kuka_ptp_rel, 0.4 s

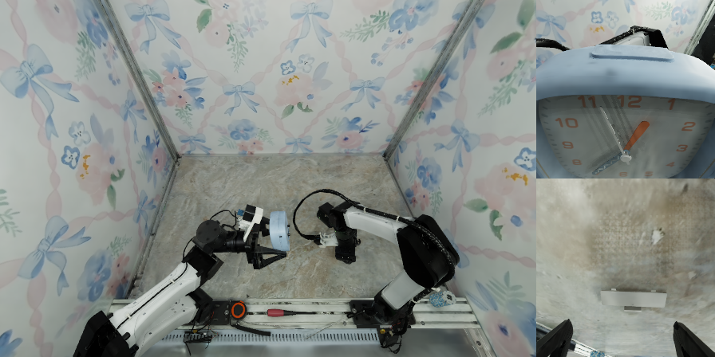R joints 32 95 56 -67 13 -41, 195 -231 41, -12 -34 -93, 96 -28 -2, 76. L joints -36 47 25 34 54 -30, 126 40 306, -3 -99 12, -93 7 35, 90. Camera -122 73 875, 63 0 -77, 0 -100 0

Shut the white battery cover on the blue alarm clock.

R: PTP_REL {A1 -0.18, A2 0.98, A3 -1.75, A4 2.77, A5 0.04, A6 -0.18}
R: GRIP(76.4)
L: GRIP(49.0)
